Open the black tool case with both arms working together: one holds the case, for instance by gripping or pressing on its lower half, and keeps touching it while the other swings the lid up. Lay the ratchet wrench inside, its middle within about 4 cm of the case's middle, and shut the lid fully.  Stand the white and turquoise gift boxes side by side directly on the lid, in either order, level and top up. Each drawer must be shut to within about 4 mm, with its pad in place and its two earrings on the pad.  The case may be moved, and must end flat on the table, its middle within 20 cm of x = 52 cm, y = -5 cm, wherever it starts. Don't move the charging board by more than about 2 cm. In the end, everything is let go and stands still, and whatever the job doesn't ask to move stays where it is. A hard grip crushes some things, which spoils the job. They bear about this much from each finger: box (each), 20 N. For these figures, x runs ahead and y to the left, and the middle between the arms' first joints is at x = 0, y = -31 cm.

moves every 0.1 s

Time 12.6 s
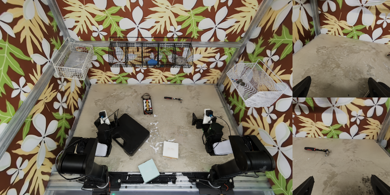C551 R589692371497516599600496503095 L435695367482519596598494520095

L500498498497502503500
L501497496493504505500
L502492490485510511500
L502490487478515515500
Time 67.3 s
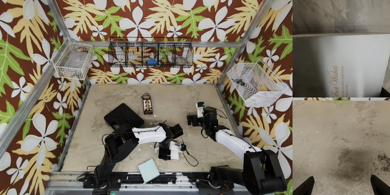C551 R580698369489566575599504511094 L527718318513599492484494401094

L507489506506499494500
L506490506506500495500
L505491506505500495500
L505491505505500496500
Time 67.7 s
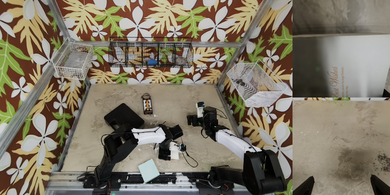C551 R580698369489566575599504511094 L527718318515599495484497401094

L505491505504499496500
L505490505503499496500
L504490504503499496500
L504490504503499496500
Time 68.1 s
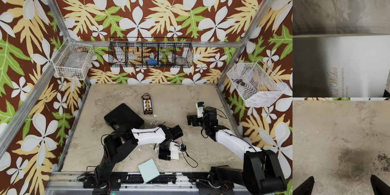C551 R580698369489566575599504511094 L527718318515599496484498401094

L505490504503499496500
L504490504502500497500
L504491503502500497500
L503492502
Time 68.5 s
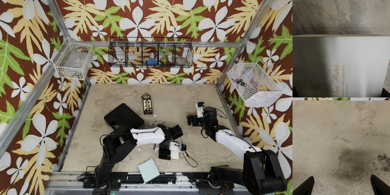C551 R580698369489566575599504511094 L528717319517599498484500401094

L503494502
L501498501
hold
hold
L500500500499500500495
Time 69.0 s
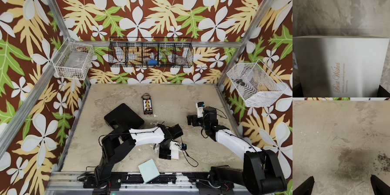C551 R580698369489566575599504511094 L528716319518598498485501401093

L500500500499500500495
L500501500499500500495
hold
hold
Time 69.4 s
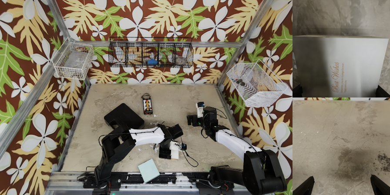C551 R580698369489566575599504510094 L528716319518598498485501401090

hold
L501500499499500500495
L501500499500500500508
hold
hold
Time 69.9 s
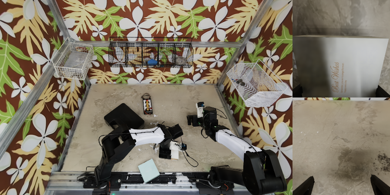C551 R580698369489566575599504510094 L528716319518598498485501401090

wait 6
L500496500500500500514
L500492500500500500505
L500481500500500500495
L499472499500500501495
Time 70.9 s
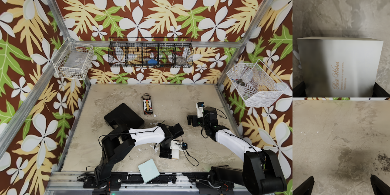C551 R580698369489566575599504510094 L529713319519598498485501401091

L497462499500500500495
L496453499500500500495
L487452503500498500495
L479455508500495500508
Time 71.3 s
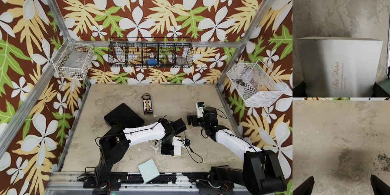C551 R580698369489566575599504510094 L530701320520598499485503401090

L463464516499491501500
L451470526499486502500
L441474535499482502500
L436478537499481502500
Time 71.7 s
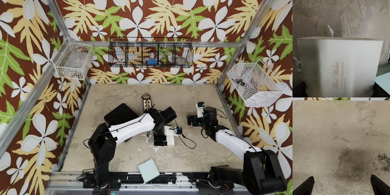C551 R580698369489566575599504510094 L517691331521598503501503400090

L432485536498481502500
L431489535498482503500
L432493534498483502500
L434495534498483502500
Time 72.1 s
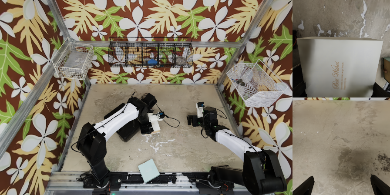C551 R580698369489566575599504510094 L495686346519598508526503404090

L435496534498484501500
L436496534498484501500
L438496535499484500500
L440496539500484500500
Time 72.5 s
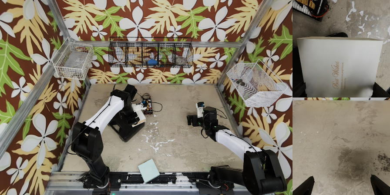C551 R580698369489566575599504510094 L474684359516598512548503412090

L442504540499484500500
L442511540498484501500
L449516534497486500500
L456517530498488500500
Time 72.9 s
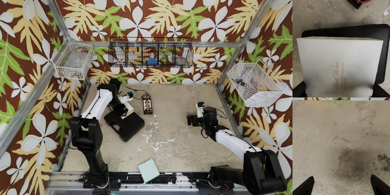C551 R580698369489566575599504510094 L454686372513598514565502424090

L471519521499493500500
L482521514499496500500
L493521508
L498522504
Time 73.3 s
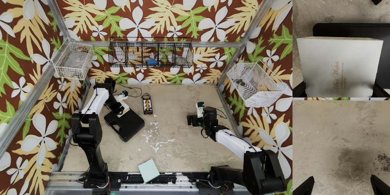C551 R580698369489566575599504510094 L449690376512598514570502428090

L499522500
L500520498
L500515499
L499512500
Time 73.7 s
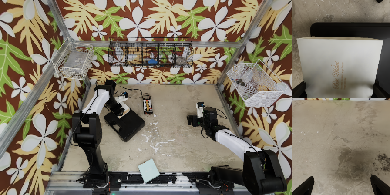C551 R580698369489566575599504510094 L449693376512598515570502428090

L499511499
L499511498
L499511497
L499511496
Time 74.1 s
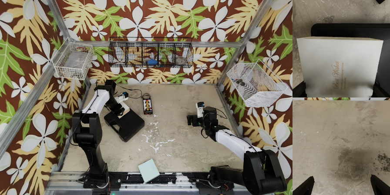C551 R580698369489566575599504510094 L449694376512598515570502428090

L499509497
L499506499
L499503500
hold
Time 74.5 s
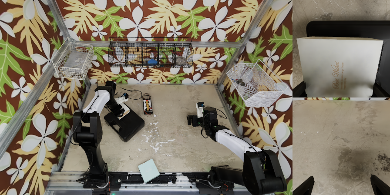C551 R580698369489566575599504510094 L449696376512598513569501428090

hold
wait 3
L500501500
L500502500
L500506499
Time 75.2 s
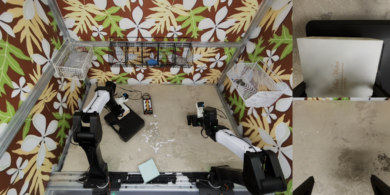C551 R580698369489566575599504510094 L448697376512598513569501428090

L500510499
L500512500
L500512501
L500509503
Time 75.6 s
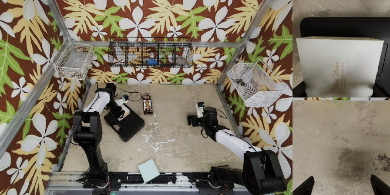C551 R580698369489566575599504510094 L448699375512598513569501428091

L500509501
L500508501501499500514
L500507501
L499500501
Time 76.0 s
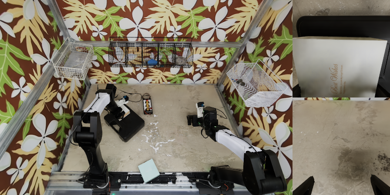C551 R580698369489566575599504510094 L449701375513598513569501428094

L499491502
L499479502
L499467502
L498458500
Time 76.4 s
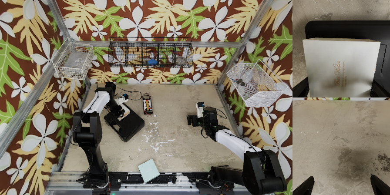C551 R580698369489566575599504510094 L448696376513598515569502428094

L497455495
L502457483496494500500
L507459473494489499500
L520468454489478499500
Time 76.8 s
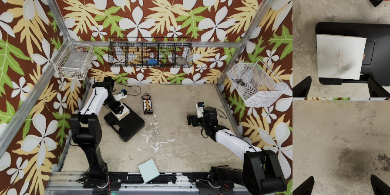C551 R580698369489566575599504510094 L449687374513598513574499432094

L531474441487469498500
L543485428485463500500
L544497419482458502500
L541506418482456506500
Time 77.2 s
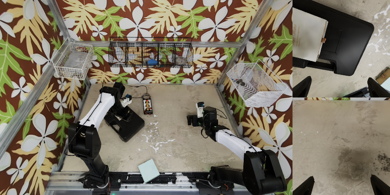C551 R580698369489566575599504510094 L464683353512599502589490456094

L539509421483455509500
L538510423487457513500
L537509425489459515500
L536509426493461517500
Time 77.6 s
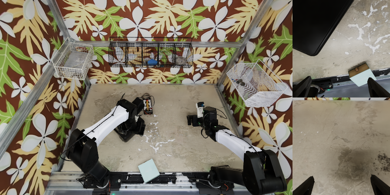C551 R580698369489566575599504510094 L482688328505599488599494487094

L534510427495462519500
L532512428499464521500
L530514430502464523500
L525522439505465523500
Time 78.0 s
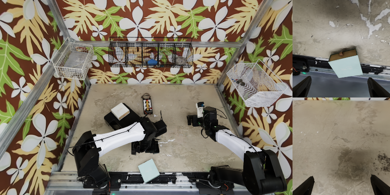C551 R580698369489566575599504510094 L497692303492598484599509510094

L521527448507465523500
L514523467510469518500
L510517481511474513500
L506507495510482507500
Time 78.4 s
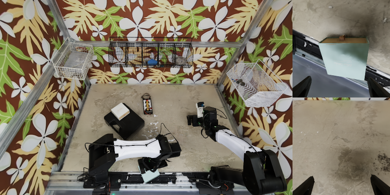C551 R580698369489566574599504510094 L504701289479596484591525533094

L502500502508488505500
L499497505507493503500
L497496505506496503500
L496496505505498504500
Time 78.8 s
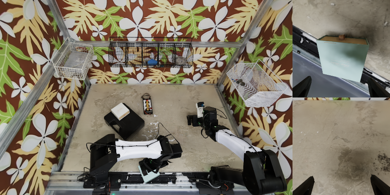C551 R580698369489566574599504510094 L505702289480597485588525541094

L495496504504499504500
L495496503503499504500
L494497501502500504500
L494499499501500504500
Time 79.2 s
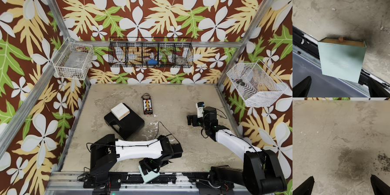C551 R580698369489566574599504510094 L505701290478597488587525543094

L496499499
L498500499
hold
hold
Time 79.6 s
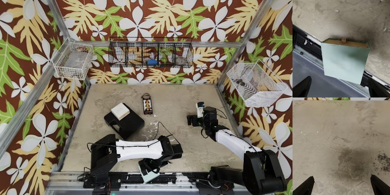C551 R580698369489566575599504510094 L504701290476596488586527543094

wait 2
L501504500
L501508501500500498500
L501516501501500497500
L502524502501500496500
L502524502502500495500
L505520503502500493500
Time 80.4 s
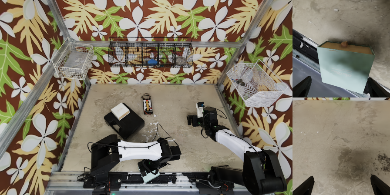C551 R580698369489566575599504510094 L503706290477597488586526543094

L506514503502500494500
L506508502502500495500
L505504502502500496500
L503503502501500497500
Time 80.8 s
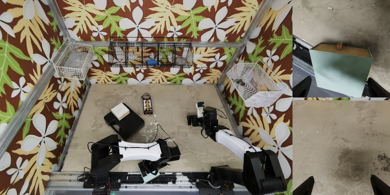C551 R580698369489566574599504510094 L504708290479597489587524543094

L502503501501500497500
L501503501
L501502501
hold
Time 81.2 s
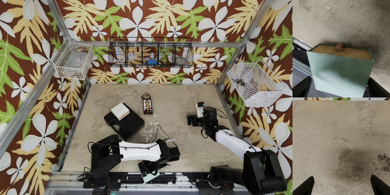C551 R580698369489566574599504510094 L504710290480597490587523543094

L502498501
L501497501
L500498500
hold
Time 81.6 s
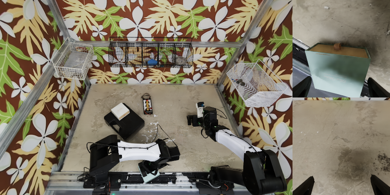C551 R580698369489566574599504510094 L504709290482598490588521543094

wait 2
L498500499
L497500499
L495500498
L494500497501500499500
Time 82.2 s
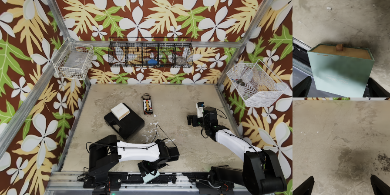C551 R580698369489566574599504510094 L503709290481598490588521543094

L495501497501500497500
L496501497502500496500
L498502497503500494500
L499504498504500493500
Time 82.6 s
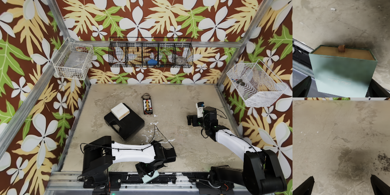C551 R580698369489566574599504510094 L501710289486599492589516544094

L500505498504500493500
L502507499504500493500
L503509500503500494500
L504510500502500495500
